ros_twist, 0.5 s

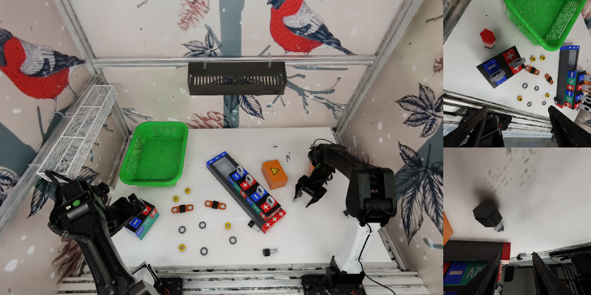R 292 -260 58, -31 31 -90, -71 -70 0, 46. L 179 358 200, 39 -19 -90, 49 -79 38, 90. Camera -111 72 887, 64 -1 -77, -2 -100 0

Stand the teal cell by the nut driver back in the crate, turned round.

right_twist: {linear: {x: 0.000, y: 0.000, z: 0.000}, angular: {x: 0.00, y: 0.00, z: 0.00}}
right_gripper: {position: 0.046}
left_twist: {linear: {x: 0.045, y: -0.013, z: -0.044}, angular: {x: 0.43, y: 0.25, z: 0.41}}
left_gripper: {position: 0.090}
